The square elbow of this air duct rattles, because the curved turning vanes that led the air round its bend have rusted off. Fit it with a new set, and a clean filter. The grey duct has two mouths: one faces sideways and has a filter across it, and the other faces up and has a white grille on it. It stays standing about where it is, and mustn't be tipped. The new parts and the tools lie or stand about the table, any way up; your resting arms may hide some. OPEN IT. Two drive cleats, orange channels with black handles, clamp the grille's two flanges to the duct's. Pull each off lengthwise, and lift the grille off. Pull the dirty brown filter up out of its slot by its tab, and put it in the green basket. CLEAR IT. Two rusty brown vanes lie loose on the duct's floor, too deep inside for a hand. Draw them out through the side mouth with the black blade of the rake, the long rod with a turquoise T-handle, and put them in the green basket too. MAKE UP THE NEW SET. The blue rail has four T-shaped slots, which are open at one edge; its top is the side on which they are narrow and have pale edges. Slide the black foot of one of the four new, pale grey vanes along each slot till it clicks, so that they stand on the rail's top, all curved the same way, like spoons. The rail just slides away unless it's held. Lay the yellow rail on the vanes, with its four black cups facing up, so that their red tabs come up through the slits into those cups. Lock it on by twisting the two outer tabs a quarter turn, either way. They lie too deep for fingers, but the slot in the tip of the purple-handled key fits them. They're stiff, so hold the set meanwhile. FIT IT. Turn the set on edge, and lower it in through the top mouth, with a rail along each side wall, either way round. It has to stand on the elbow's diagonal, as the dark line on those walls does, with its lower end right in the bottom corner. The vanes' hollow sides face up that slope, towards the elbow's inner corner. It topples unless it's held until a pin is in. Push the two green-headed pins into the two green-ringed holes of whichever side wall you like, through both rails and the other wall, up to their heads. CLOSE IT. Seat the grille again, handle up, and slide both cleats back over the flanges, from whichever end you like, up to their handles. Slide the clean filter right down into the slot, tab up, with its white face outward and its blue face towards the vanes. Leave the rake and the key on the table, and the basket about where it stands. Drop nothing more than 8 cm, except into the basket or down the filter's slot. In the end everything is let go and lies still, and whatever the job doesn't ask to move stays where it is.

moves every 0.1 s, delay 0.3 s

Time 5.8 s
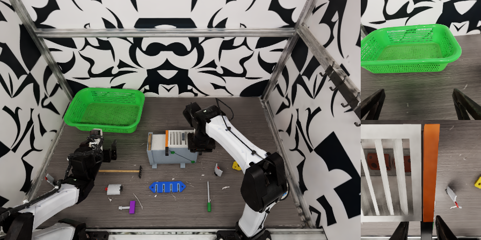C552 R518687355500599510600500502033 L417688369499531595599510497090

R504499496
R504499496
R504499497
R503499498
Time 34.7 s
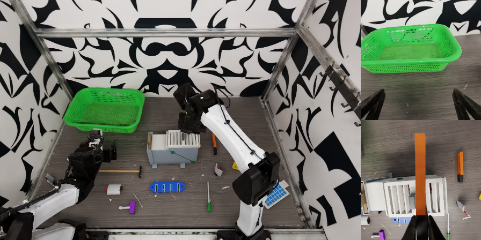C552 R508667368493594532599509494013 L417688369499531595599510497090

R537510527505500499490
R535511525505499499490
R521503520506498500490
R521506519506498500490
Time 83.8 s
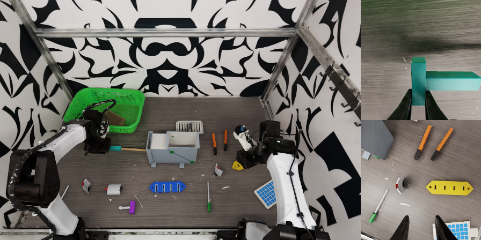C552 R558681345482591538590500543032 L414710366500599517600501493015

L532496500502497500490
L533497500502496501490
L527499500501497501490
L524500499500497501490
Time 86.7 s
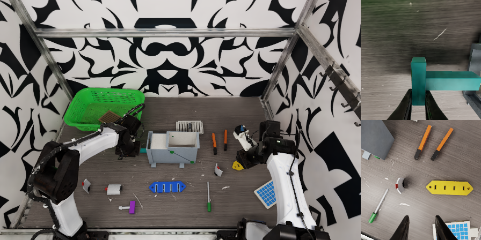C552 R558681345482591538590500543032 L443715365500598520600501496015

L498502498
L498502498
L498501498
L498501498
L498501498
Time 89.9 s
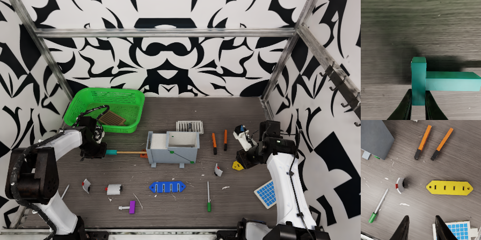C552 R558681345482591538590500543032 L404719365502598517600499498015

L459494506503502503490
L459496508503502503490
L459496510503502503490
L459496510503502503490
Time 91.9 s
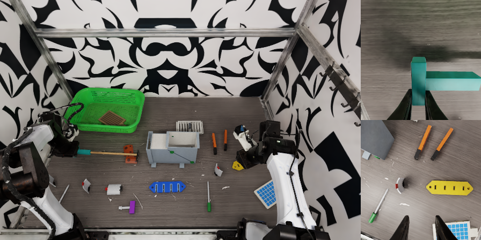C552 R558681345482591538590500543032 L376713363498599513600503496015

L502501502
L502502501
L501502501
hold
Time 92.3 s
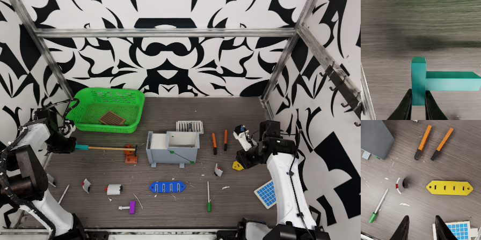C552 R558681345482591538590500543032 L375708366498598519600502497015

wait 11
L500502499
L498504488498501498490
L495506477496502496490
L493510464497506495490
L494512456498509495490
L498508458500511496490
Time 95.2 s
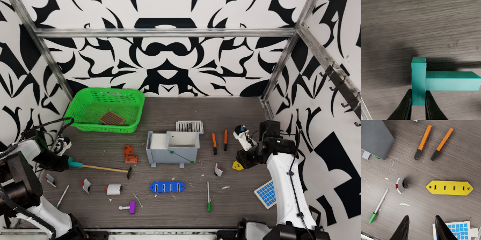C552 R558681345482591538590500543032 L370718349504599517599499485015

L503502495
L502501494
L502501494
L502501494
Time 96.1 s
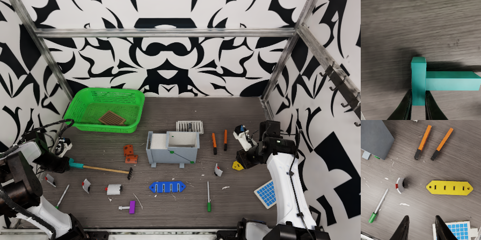C552 R558681345482591538590500543032 L370720349505598518599497485015

hold
hold
hold
hold
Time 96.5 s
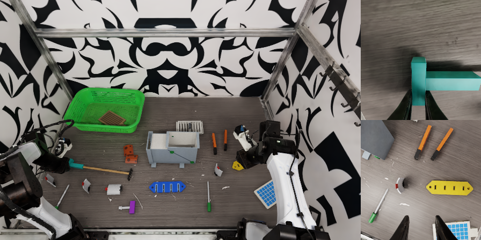C552 R558681345482591538590500543032 L371719348505598518599498485015

L500500499499500500522
L500500499499500500522
L500500499499500500519
hold
hold
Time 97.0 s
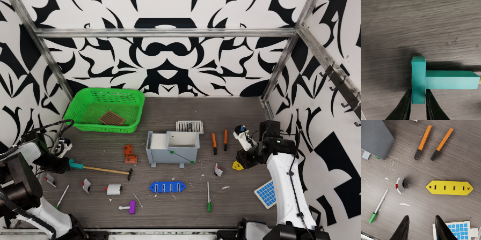C552 R558681345482591538590500543032 L371719349505598518599498485035

hold
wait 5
L499492500500500500536
L499484499500500500536
L499476499501500501519
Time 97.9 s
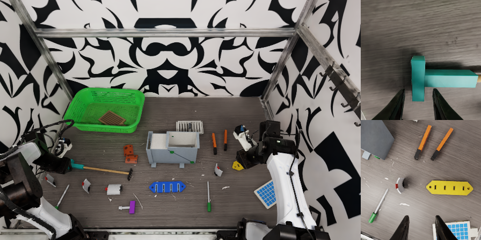C552 R558681345482591538590500543032 L371719348505598518599498485036

L498471498
L509475503
L521481508499501500500
L533489513
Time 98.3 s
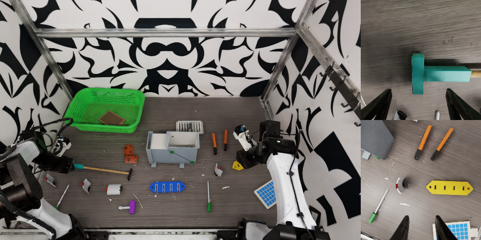C552 R558681345482591538590500543032 L370714348504598519599498485071

L542494517497499500500
L539495516497496501500
L538496516498494501500
L537497516499492502500
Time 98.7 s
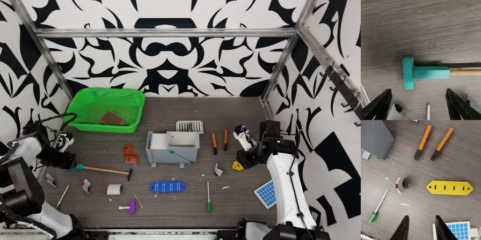C552 R558681345482591538590500543032 L377710351505598517598499482071

L536499514499492502500
L537500513500492502500
L537500514500491502500
L537501513501491502500
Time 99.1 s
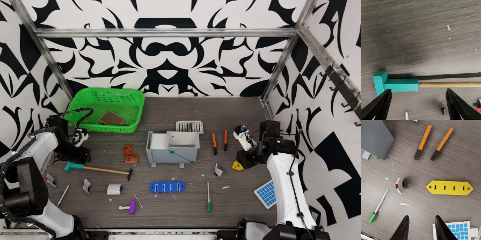C552 R558681345482591538590500543032 L393709356504599515598499482071

L538501513501491501500
L539504511501491501500
L538505511502492501500
L539505510503492501500
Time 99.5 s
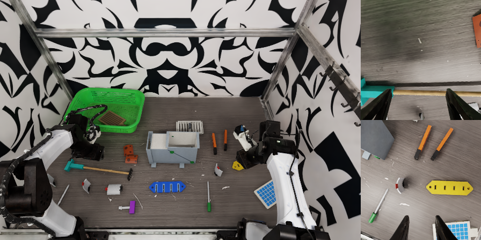C552 R558681345482591538590500543032 L406708359502599516599500485071

L540504511504492501500
L539503511505492500500
L538503511505492500500
L533504509505492499500
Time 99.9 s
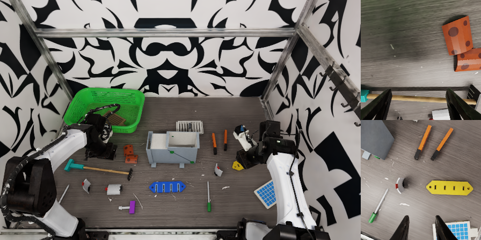C552 R558681345482591538590500543032 L418709359501599516599501488071

L528504509505493500500
L523504508504494500500
L518504508504494500500
L515504508503495500500
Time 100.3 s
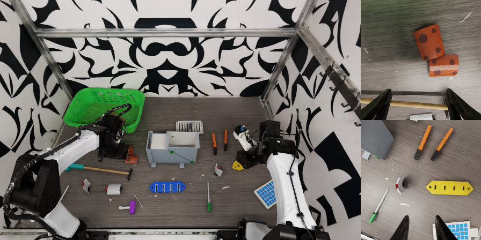C552 R558681345482591538590500543032 L431709360501598520600500491071

L513504507503496500500
L512505507503497500500
L512505506503498500500
L512506506503498500500
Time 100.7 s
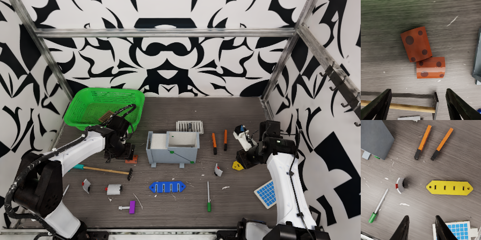C552 R558681345482591538590500543032 L436709360501598522600500494071

L511507506502498501500
L509507505502498501500
L506507505
L504505506
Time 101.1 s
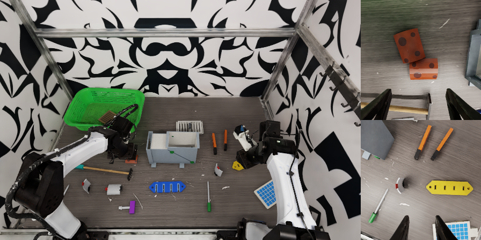C552 R558681345482591538590500543032 L439709360502597523600499495071

L503505506
L502505505
L502505504
L502504504
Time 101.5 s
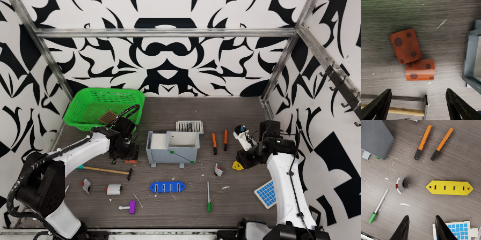C552 R558681345482591538590500543032 L440709360502597524600499496071

L501502503
L501501502
hold
hold
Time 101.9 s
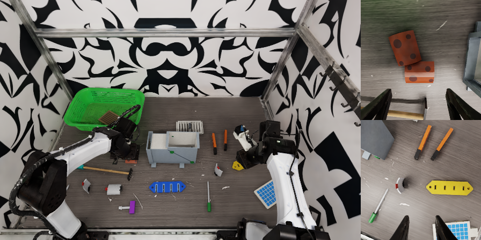C552 R558681345482591538590500543032 L441711361501597525600500496071

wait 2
L500508503
L499515505
L499519505500499500500
L498517503
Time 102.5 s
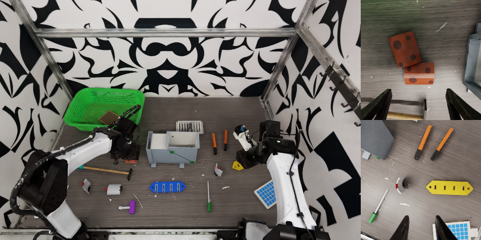C552 R558681345482591538590500543032 L441711362501597525600500497071

L497516500
L496516498
L496517497
L496517496
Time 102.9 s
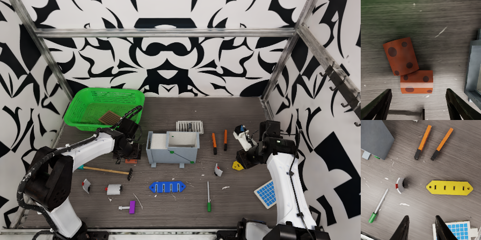C552 R558681345482591538590500543032 L442715364501596527600499497071

L495517496
L495517495
L495515495
L494511494
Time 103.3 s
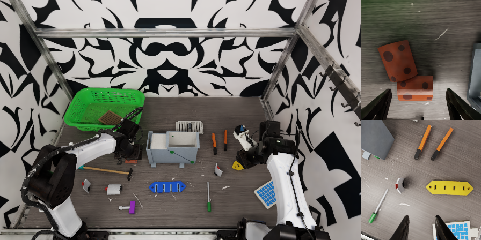C552 R558681345482591538590500543032 L443717365501596527600499497071

L494509494
L494508493
L494508493
L493508492497500502500
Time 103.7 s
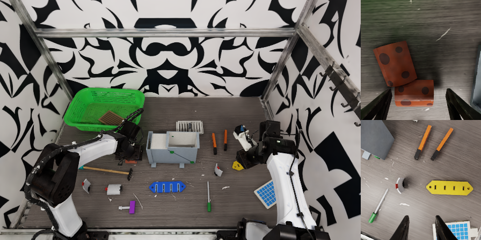C552 R558681345482591538590500543032 L443720366502596527600499497071

L494506494
L496503496
L496502498
L497502498
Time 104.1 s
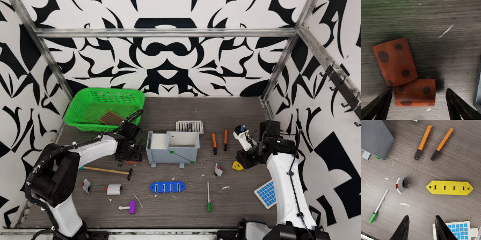C552 R558681345482591538590500543032 L442721364501597526600500497071

L498501498
L499501498
hold
hold
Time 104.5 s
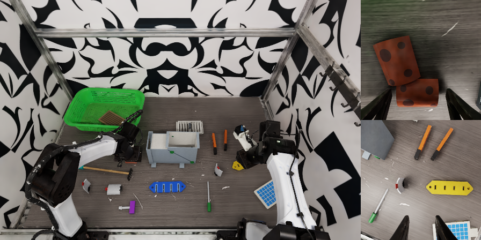C552 R558681345482591538590500543032 L441721364500597526600500497071

hold
hold
hold
L500500500500500500460
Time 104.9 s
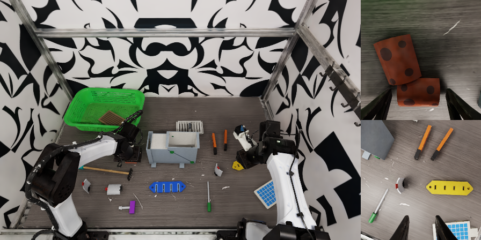C552 R558681345482591538590500543032 L441721364500597525600501497071

L500500500500500500460
L500500500501500500460
L500500500500500499460
L500500500500500500460
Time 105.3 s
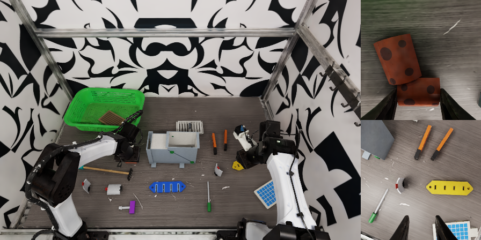C552 R558681345482591538590500543032 L441721364500597525600501497053

L500500500500500500460
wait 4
L500489502
L499479503
L495460511
L492442521502501500490
L489429534505503500490
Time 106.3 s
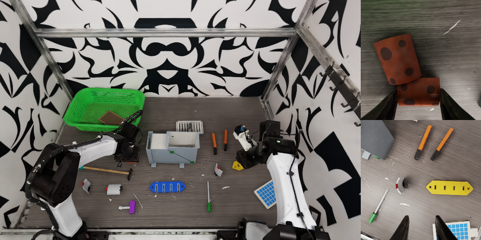C552 R558681345482591538590500543032 L441721364500597524600501497053

L487428536505506500490
L485436538504508500490
L485447540502511500490
L490465539501512499490
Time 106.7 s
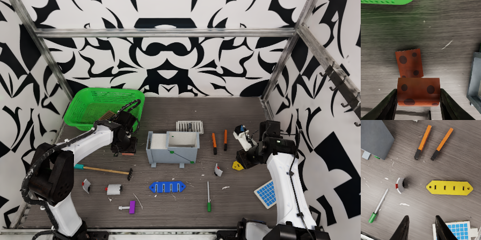C552 R558681345482591538590500543032 L438708371499597526600502497053

L495478536501512498490
L499482533502512497490
L502483538505512495490
L503483543508511494490
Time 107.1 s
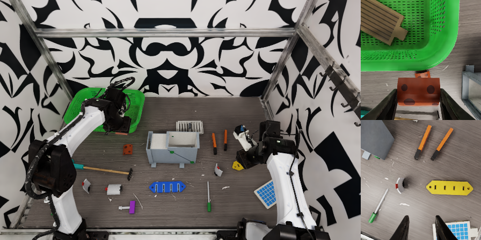C552 R558681345482591538590500543032 L432692386500595532599504490053

L503485545510510493490
L505489546511510492490
L507491549513510492490
L508491552515510491490
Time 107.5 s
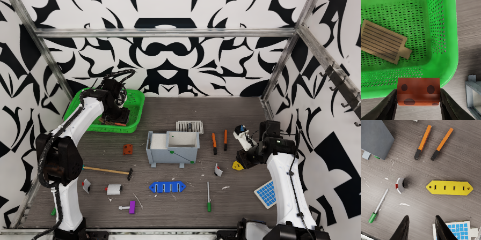C552 R558681345482591538590500543032 L430690398504594534598503482053

L508494554517510491490
L508496555518509491490
L508496554518509491490
L507500554519508492490
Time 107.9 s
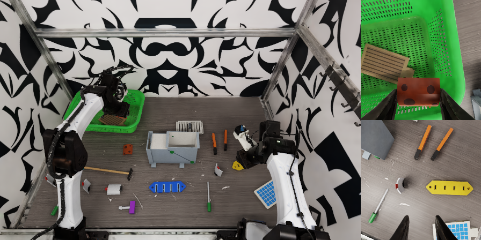C552 R558681345482591538590500543032 L429693412512590541597500474053

L507502553520507492490
L506504550520507493490
L505506544519506493490
L504507537517505494490
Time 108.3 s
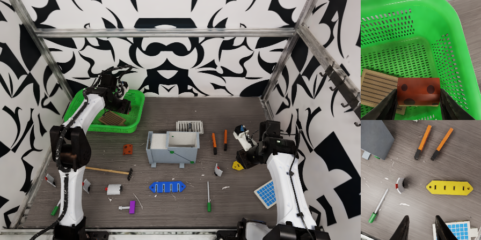C552 R558681345482591538590500543032 L428700424518585549595498469053

L504506530515504495490
L504505526513504496490
L505502523512504496490
L504500520510504496490
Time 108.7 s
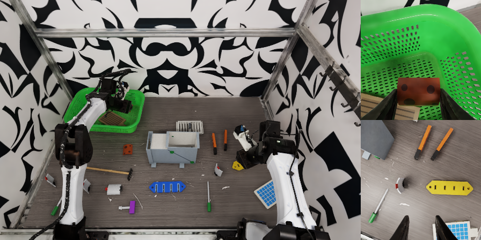C552 R558681345482591538590500543032 L428707433521579557594499467053

L504499516509503497490
L503499514508503497490
L504499512507503497490
L504500512507502497490
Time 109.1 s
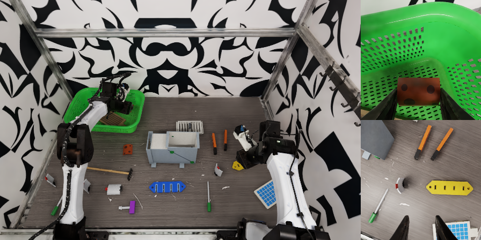C552 R558681345482591538590500543032 L427710436522576561594500465053

L503501512507502497490
L503499511506502497490
L504496510506502497490
L504493510506502497490
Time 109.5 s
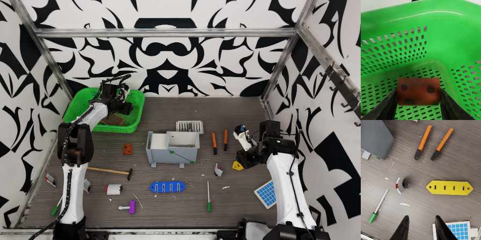C552 R558681345482591538590500543032 L427713437522575563594501465053

L504491509506502497490
L504490509505502497490
L504491508505502497490
L504492507504502497490
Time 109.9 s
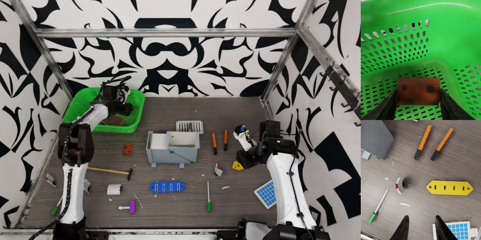C552 R558681345482591538590500543032 L427714438522574563594501465053

L503493506504502498490
L502495504
L501497503
L501499502
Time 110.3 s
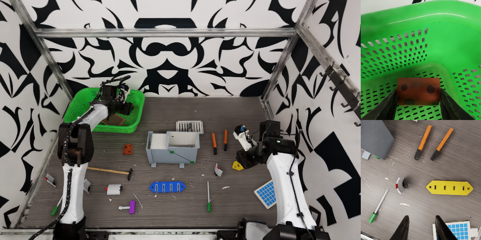C552 R558681345482591538590500543032 L427713439524572565593501464053

L500499501
hold
L500496501
L500496501
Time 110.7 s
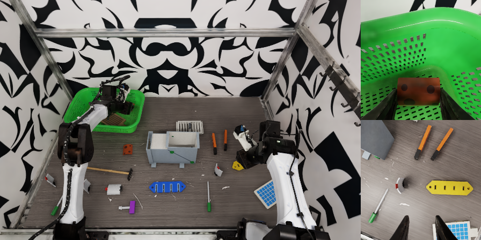C552 R558681345482591538590500543032 L428713439526571566593500463053

L500497501
L500498500
hold
hold
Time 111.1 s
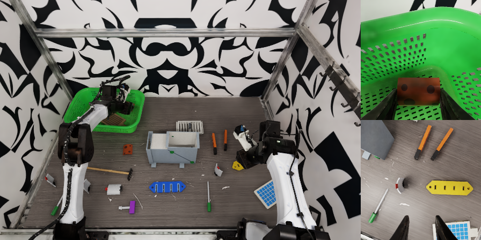C552 R558681345482591538590500543032 L428712440526570566593500463053

hold
L500499499499500500519
L500499499499500500519
L500500499499500500517
hold
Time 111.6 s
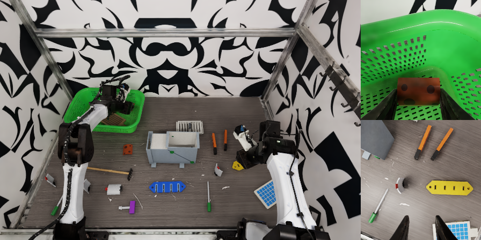C552 R558681345482591538590500543032 L428712440526570566593500463053

L500503498
L499502498
L500502499
hold
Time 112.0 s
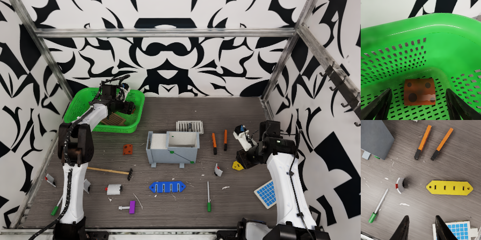C552 R558681345482591538590500543032 L428711440526570566593500463071

hold
hold
L499491498499501501500
L498481495497502502500
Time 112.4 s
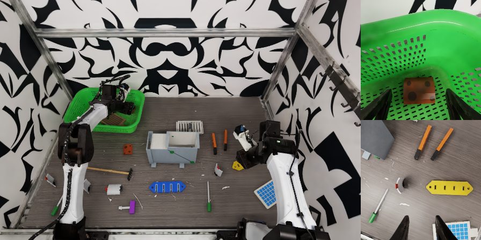C552 R558681345482591538590500543032 L428712440526571566593500463071

L498469485493506504500
L498462474490510506500
L502465460487514508500
L506468449485518509500
L507469442485521509500
